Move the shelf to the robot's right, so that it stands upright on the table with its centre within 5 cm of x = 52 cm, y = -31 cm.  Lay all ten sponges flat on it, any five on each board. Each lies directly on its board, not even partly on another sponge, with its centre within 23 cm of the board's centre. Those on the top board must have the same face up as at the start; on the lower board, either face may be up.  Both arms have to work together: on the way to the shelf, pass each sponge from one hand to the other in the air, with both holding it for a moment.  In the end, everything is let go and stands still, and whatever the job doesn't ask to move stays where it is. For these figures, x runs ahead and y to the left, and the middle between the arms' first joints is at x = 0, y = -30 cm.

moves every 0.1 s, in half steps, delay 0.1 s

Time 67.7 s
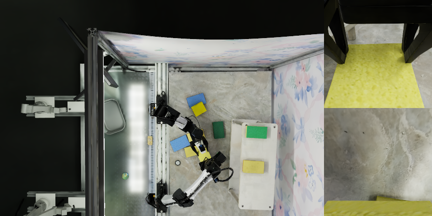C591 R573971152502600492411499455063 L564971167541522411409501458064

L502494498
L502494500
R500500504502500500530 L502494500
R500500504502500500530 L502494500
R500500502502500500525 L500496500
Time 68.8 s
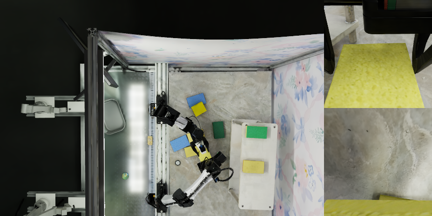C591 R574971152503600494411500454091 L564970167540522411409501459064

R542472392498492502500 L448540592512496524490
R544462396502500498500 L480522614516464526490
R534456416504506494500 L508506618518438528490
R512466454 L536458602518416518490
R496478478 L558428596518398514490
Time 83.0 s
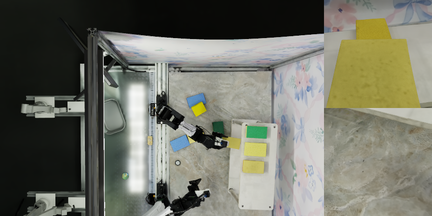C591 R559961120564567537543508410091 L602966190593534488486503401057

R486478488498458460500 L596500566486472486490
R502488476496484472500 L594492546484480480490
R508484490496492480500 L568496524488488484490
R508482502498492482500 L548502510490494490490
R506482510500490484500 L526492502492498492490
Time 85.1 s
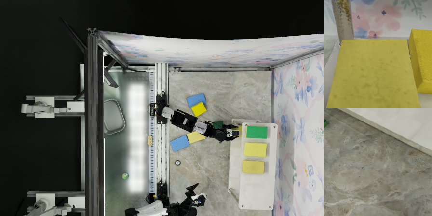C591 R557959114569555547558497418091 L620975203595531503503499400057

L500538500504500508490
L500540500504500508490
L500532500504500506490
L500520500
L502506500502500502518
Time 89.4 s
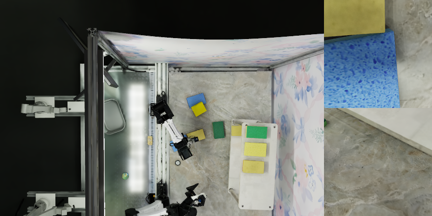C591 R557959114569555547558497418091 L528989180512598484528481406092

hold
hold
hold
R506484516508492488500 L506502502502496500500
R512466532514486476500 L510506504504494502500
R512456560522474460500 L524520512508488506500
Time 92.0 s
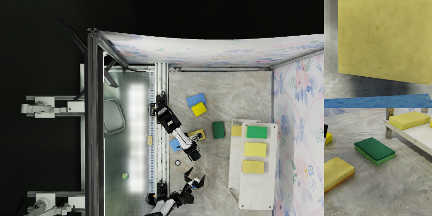C591 R552971140553525581585494447091 L535989185500600506547505412068

L580426474506432502490
L594444468510424506490
L598454466510420508490
L594458468508428508490
L588460468504436506490
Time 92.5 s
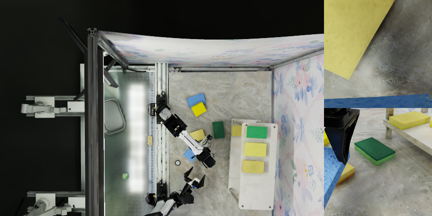C591 R552971140553525581585494447091 L555976175501600504577502436068

L568474472500458502490
L554486474496476500490
L524498488500488502490
L512502496500492504490
L502506502502496506490
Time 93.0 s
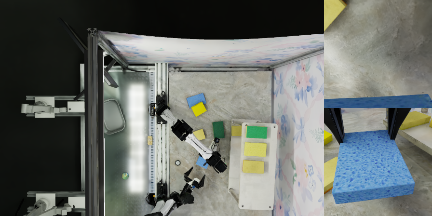C591 R552971140553525581585494447091 L568971168504600502589497454068

L500506504502496506490
L502506502502496506490
L502506500
L502506500
hold
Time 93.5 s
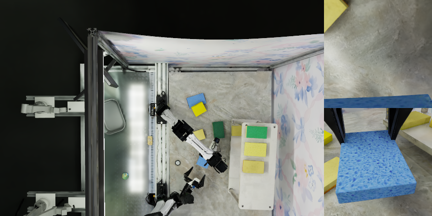C591 R552971140553525581585494447091 L569971169502600503590500456067

hold
hold
hold
hold
hold
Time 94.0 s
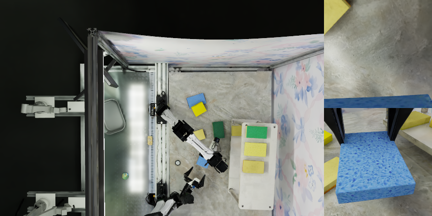C591 R552971140553525581585494447091 L569971169501600503590500456067

hold
R506500510498498502500
R512500518498496504500
R524496538498492504500
R536486558498488502500
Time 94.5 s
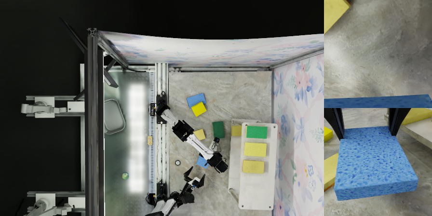C591 R553973141551528581585496448091 L569971169501600503590501456067

R540480568500486500500
R538478568500488498500
R528482552500490498500
R520482538502494496500
R514486520
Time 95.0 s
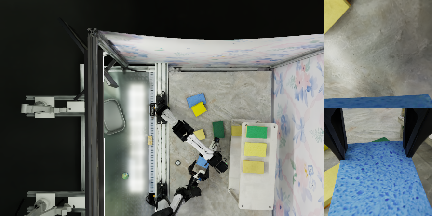C591 R558972152543530585590498456091 L569971169501600503590501456067

R510488514
R510484510
R510480510502500494500
R510480510502500494500
R510480510502500494460
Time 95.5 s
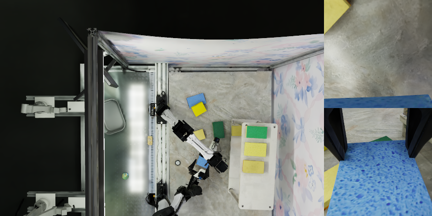C591 R558973153542531586590498457091 L569971169501600503590501456067

R510484506502500496460
R504492502500500496460
R504492502500500496460
R504492502502500496460
R504492502502500498460
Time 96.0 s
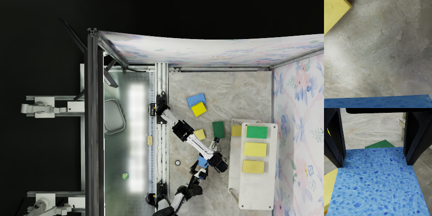C591 R559972154542530586590498457068 L569971169500600503590501456067

R504492502
R502492502
R502492502 L500500498500502498527
R502494502 L500500498500502498527
R502494500 L500500498500502500523
hold
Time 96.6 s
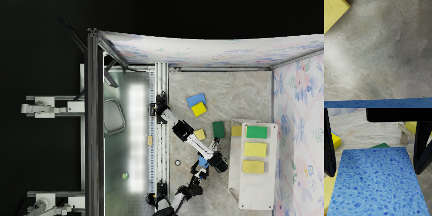C591 R560970154542529586590496457068 L569971169501600503590500456092

R496508498
R494510498
R476518488496492506490 L504494512500506500500
R458528480494486512490 L508488522500512500500
R450542440490494522490 L520482534498522494500
R450548406486508528490 L530476548494530488500
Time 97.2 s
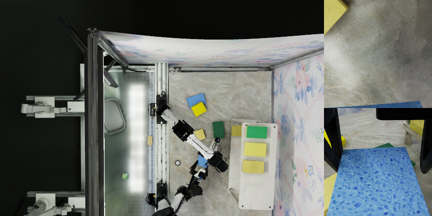C591 R558971153540529587591498459068 L569971169501600503588500453092

R472534376482538532490 L522482554492548480500
R496516366478564534490 L508484552492562474500
R524468368478586524490 L486492540492576470500
R542438370478604520490 L476502532492584468500
R548402380480606514490 L470514534494586470495
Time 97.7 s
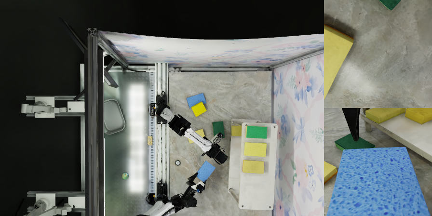C591 R559962132564535569573499432068 L568973180507600499570494429093

R544378386484606508490 L470518532494586470495
R534378390486602506490 L476524528494578470500
R526376390486600504490 L478528526492570470500
R522372406488592504490 L488536520492550476500
R520362420492584502490 L496544514494534482500
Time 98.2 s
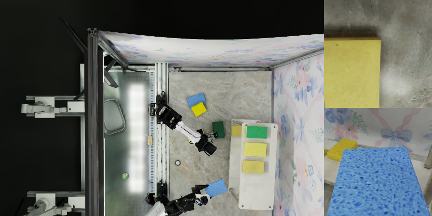C591 R568928120592531525528495404067 L557981190514599493529489405088

R542376456498558500490 L498538510496516492500
R560388482502536498490 L492534512500504498500
R598424502502514496490 L498514506
R624438512504498492490 L500508504
R644464502502496492490 L504502502
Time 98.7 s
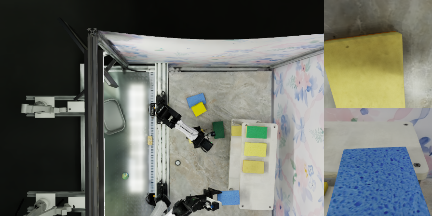C591 R586903119596528500500498400067 L555988193514599492520490403088

R652474502502494488490
R636482494502496486490
R618488486504500484490
R578500482502504490490
R548508478498508494490 L504496500
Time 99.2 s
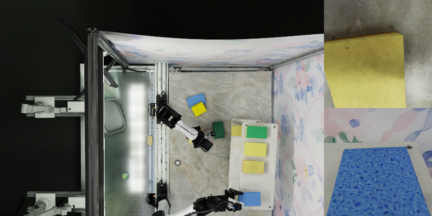C591 R614907117596528498498499400067 L555989193514599492521490403088

R520498482498506496490 L504494500
R508488484498504494490 L502494500
R504486486498504494490 L502496500
R504488486498504496490
R504492488
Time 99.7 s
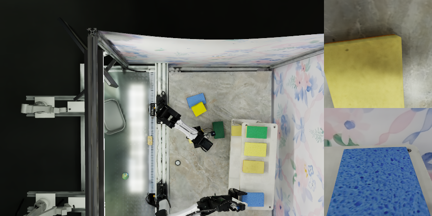C591 R616908117596527497497499400067 L555989193515598491521488403088

R502492486
R502492488
R502492492
R500494496
R500494498
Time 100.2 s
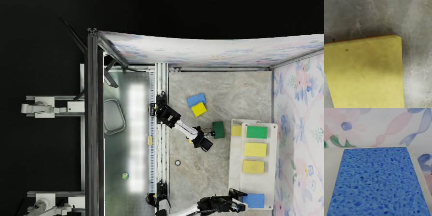C591 R616908115596527496496498400067 L555989193515598491521488403088

R500494498
R500496500
hold
hold
hold
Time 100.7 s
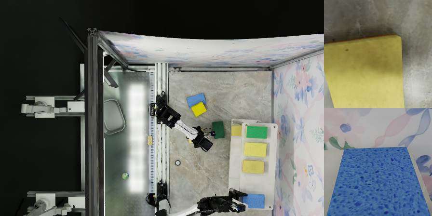C591 R616907115596526495496498400067 L555989193515598491521488403088

hold
R498506500 L510504510508494498500
R496512500500500502490 L520508520514490496500
R496526500498500506490 L538518524520484496500
R494540498496500510490 L554526524524478498500
R494546500496500510490 L556532508516482496500
R494548500496500510490 L550534496508486496500
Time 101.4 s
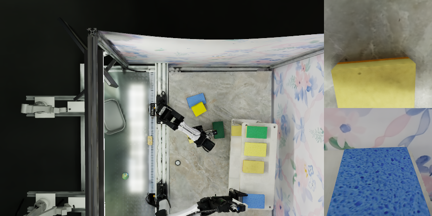C591 R616908115596526495496498400067 L560992195517599501526496404088

R494536500498498508524 L530538492502492498500
R494524500498498506524 L522538490
R494518500498498504521 L508532498500496500500
R494518500 L494528506504496504500
R484520498498500506500 L488524510504498506500
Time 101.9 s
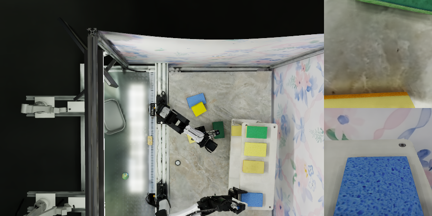C591 R616911115596529495496497400090 L564998194517598503529498404088

R472522496496502510500 L490520510504498506500
R448504510500494504500 L494514506504498506500
R426482524502484498500 L494512506504498504500
R402492550504462490500 L496512504
R394510574504444486500 L496510504
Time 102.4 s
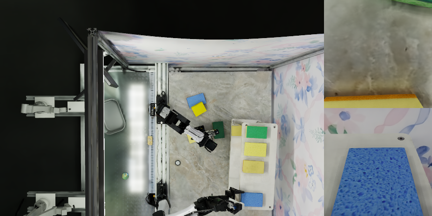C591 R608910116596527500500497400090 L563999195516599504529499404088

R388558586500430486500 L496510504502498504460
R390584598498420484500 L498506504502498502460
R386602596498416484500 L498502502500498502460
R384602592498416482500 L498500502500498500460
R382592588500416480500 L488492510504496506460
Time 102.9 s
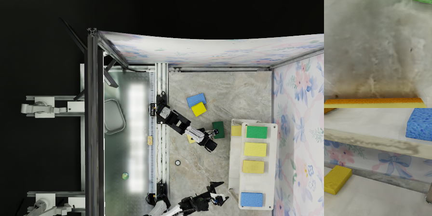C591 R586928126591524534536496407090 L563999195515599505530500405055

R380586584502418476500 L476484518508492510460
R380584578502420474500 L472462516510482512490
R380586570502422474500 L476440508510472510490
R392588560500432478500 L490420486508456504490
R402592552500440484500 L496410470508440500490
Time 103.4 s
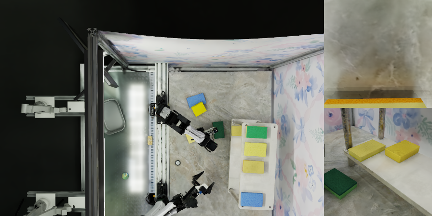C591 R564952137568519571573491432090 L561996197509599510540505408055

R432598532496462502500 L496414450508428500490
R454600514492480518500 L494426444510420504490
R472556508496490512500 L492436442512418506490
R480530506498492506500 L492438442512420506490
R482514508500494504500 L494440444510430504490
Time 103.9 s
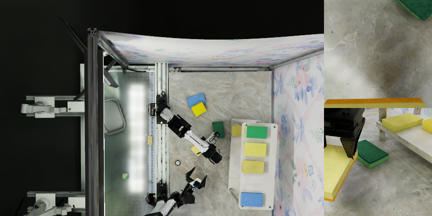C591 R555969140555525580583493444090 L565981182507599513574503433055

R482514506498494504500 L496444448508440502490
R480518506498494506500 L500460456502462500490
R482518504498494506500 L506472462498482498490
R484516504498494506500 L498486482500492500490
R490510502498496504500 L492492492
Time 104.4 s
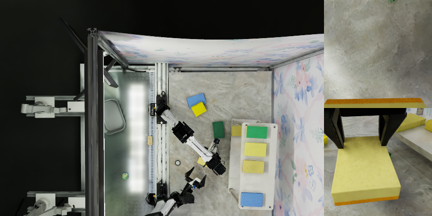C591 R554970140554525580584493446090 L570973169508599513590499456055

R492508502 L486494500
R494508502 L486494500
R496508500 L488494498
R498506500 L488494498
L490496498
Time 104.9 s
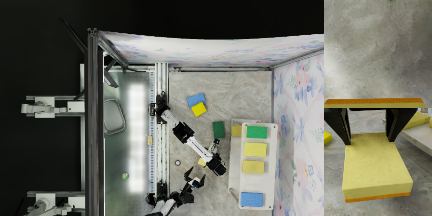C591 R553971140553525581585494447090 L570972169507599513590499457055

L492498500
L496500502
hold
hold
hold
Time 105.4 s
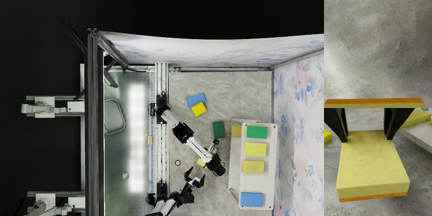C591 R553971140552526581585494447090 L569972169506599514590500456055

R506498510500498502500
R510498518500496502500
R522498540498490504500
R536490558500488504500
R542482568500486500500
R540482568502488500500
R532484552502490498500
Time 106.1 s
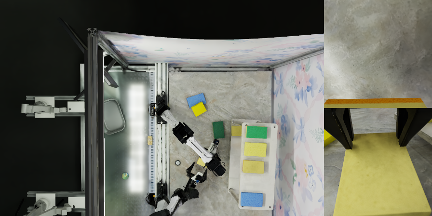C591 R556972149545530584589497454090 L569972169506599514590500456055

R526488538502494498500
R518488520502498498491
R512488512502498498491
R510490508502500498495
R510490508
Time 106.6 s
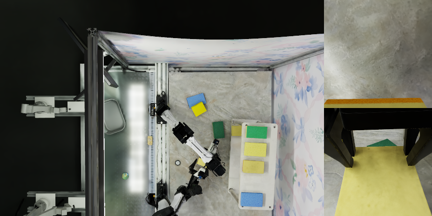C591 R558972154541531586590497457082 L569972169506599514590500456055

R510490506
R512490506
R510494504502500498460
R506500502502500500460
R502500500500500500460
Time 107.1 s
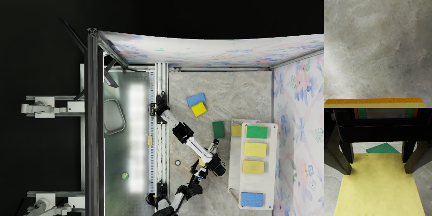C591 R559971155542530586590497457059 L569972169506599514590501456055

R502500500500500500460
R502498500500500500460
R502498500500500500460
hold
hold
L500498498498502500539
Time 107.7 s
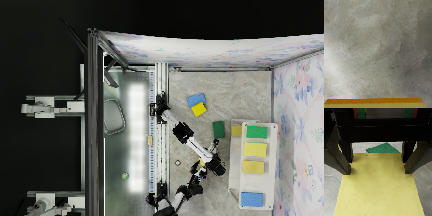C591 R559971155541530586591497458055 L569972169506599514590501456055

L500498498498502500539
L500498498498500500531
hold
hold
hold
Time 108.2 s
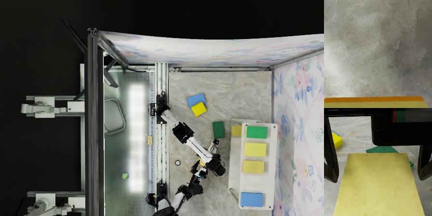C591 R560971155541530586591497458055 L569972169506599514590500456092

hold
R496520480496506508490 L508492508500502500500
R494536462490512516490 L514488516498504498500
R500532428482538524490 L526482540494492492500
R510520400478560528490 L536474562488478486500
R528462390478588516490 L538480590484462480500
R542430384476606510490 L536486598480450476500
R544392400478610504490 L554506596482448476495
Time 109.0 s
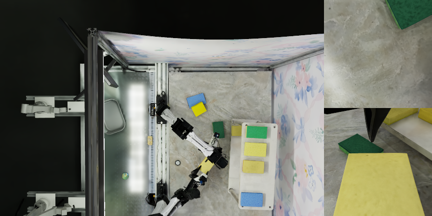C591 R562966144561538570576498435055 L571972181507599512594497466092

R542358412482610496490 L582522586486450478495
R534352416484608494490 L614538570488456480500
R526354416486606494490 L626548562490462482500
R522354428488598494490 L606564544494472488500
R520352442488590494490 L586570528496480492500
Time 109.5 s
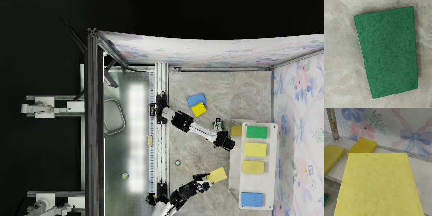C591 R570930140590533527532492405055 L586978199513599509599488496088

R536366474494566498490 L546554512498488496500
R552380498500546500490 L516540508500494502500
R590414514506520498490 L504524506
R620440526508502494490 L502520506
R646468508506498492490 L504516506
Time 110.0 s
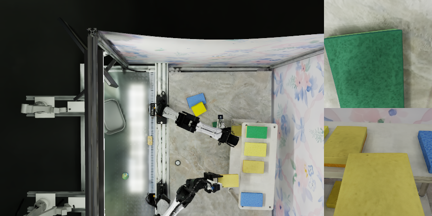C591 R583901144596529502503496400055 L591986202512599509599488501088

R656474508508494488490 L504516506
R640482498510498484490 L504516506
R624486492512502480490 L504514506
R582500486508506486490 L504512504
R552508478504510492490 L504506502
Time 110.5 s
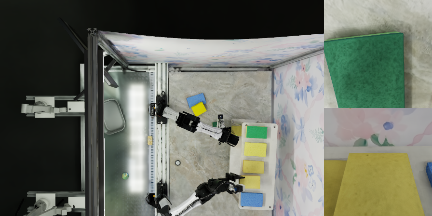C591 R613904142596528499500498400055 L591988202511599510599488501088

R522498482502508492490
R510486486502506492490
R506486492502504492490
R504492492502504494490
R504492492502504496490
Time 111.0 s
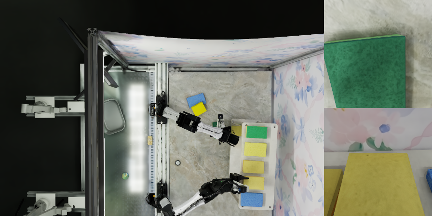C591 R617905141596526498498499400055 L592989203511599510599489502088

R504494492500504496490
R504496492
R502498492
R502500494
R500504496
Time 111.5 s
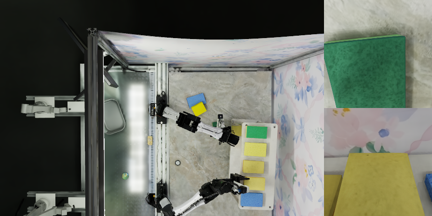C591 R617904140597524497497500400055 L592989203511599510599489502088

R500504496
R500504498
hold
hold
hold
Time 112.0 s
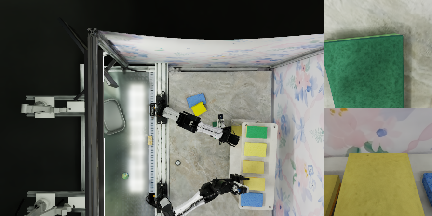C591 R618904140597524496496500400055 L592988203511599510599488503088

hold
R498506498 L498504508502498502500
R496512498498500504490 L496510514502496502500
R496526496496500506490 L494520530504492506500
R496530496496500508490 L492530544504488510500
R496532496496500508490 L488544546506488514500
R496520496 L484554540506490516500
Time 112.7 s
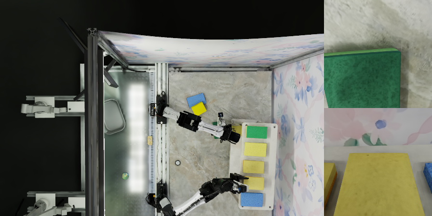C591 R618909140596527496496497400055 L593990207509599511599490507088

R494508498498500502528 L480556522506496518500
R494502498500500502528 L482554510506498516500
R494492498500500500523 L486542504504500512500
R494492498 L490528502504500508500
R486492494500502500500 L494516500
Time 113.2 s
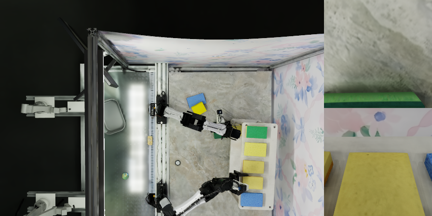C591 R618912139596529495496496400081 L591999211499599514599499510088

R476490490498506502500 L496512500
R450480506502496498500 L496506500502500502460
R428468518506486496500 L494504502502500502460
R402482540506462492500 L490500502502500504460
R390494554506444488500 L486498504502500504460
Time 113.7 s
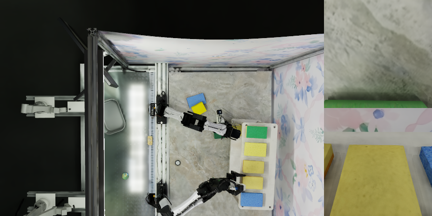C591 R612912140596529497498495400081 L591999211499599514599500510056

R384540554504426490511 L480488506504502508460
R382564556502416490511 L472478508504502512460
R378586552500412492506 L464456498504506512490
R376590548498412490500 L458436486504510512490
R378588540500412488500 L446420454504524508490
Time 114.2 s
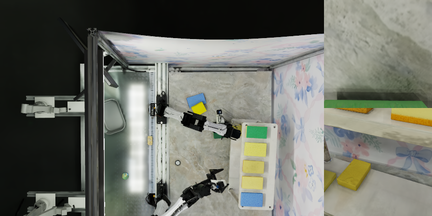C591 R586930144588532535539494408091 L590999211495599515599503510056

R376586538500412488500 L438406424502534506490
R376584534500414488500 L424402396502546504490
R376586530500416486500 L418406388502552504490
R390586520500426490500 L414414390502552506490
R402588512500436492500 L414416394504552506490
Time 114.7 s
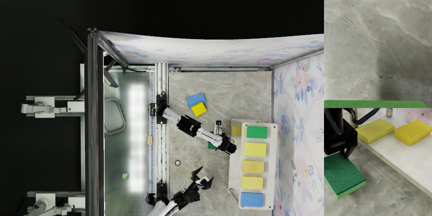C591 R563957142564536568575491434091 L580986192498599517599504487056

R436572502498462500500 L424422402502548504490
R464560494496482506500 L430430412502544502490
R484528498498492504500 L450454434502532500490
R492512502500494502500 L470474452500522500490
R492502506502494502500 L482494480504514502490
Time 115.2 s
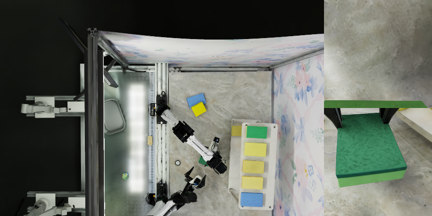C591 R554971140552540575584492446091 L570972170507599512592498460056

R492500508502494502500 L488502498506508504490
R490502506502494502500 L486502504506506504490
R490502506502494502500 L488500506504506504490
R492502506502494502500 L488500506504506504490
R494502506 L488500504504506504490
